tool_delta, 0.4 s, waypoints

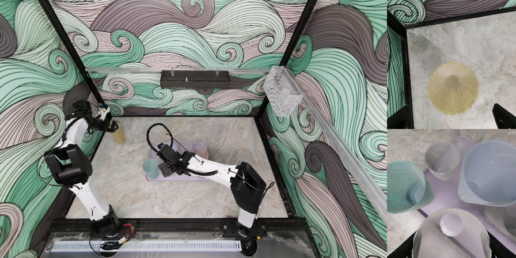R -125 743 394, -36 82 45, 77 -1 64, 76. L -495 697 619, 8 81 58, 99 1 -16, 96. Camera 879, 0 76 65, 100 0 0

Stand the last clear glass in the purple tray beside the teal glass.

R502499502501500501493 L499500497498499500501
